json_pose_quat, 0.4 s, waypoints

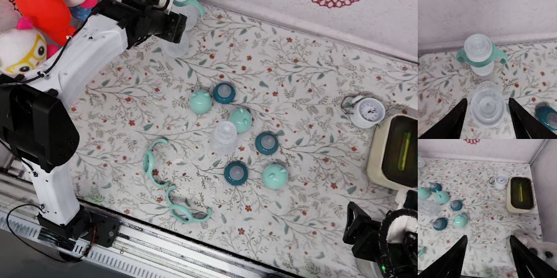R 236 -302 231, 69 6 -72, 10 -100 0, 71. L 570 245 139, 63 -7 -78, -11 -99 0, 69. Camera 156 7 762, 22 6 -97, 31 -95 1
{"right": {"position": [0.236, -0.302, 0.231], "rotation": [0.017, -0.927, -0.044, -0.371], "gripper": 0.071}, "left": {"position": [0.570, 0.245, 0.139], "rotation": [0.017, 0.941, -0.054, 0.333], "gripper": 0.069}}

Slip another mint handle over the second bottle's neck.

{"right": {"rotation": [0.018, -0.927, -0.044, -0.371], "gripper": 0.072}, "left": {"position": [0.535, 0.245, 0.176], "rotation": [0.015, 0.943, -0.072, 0.324], "gripper": 0.070}}
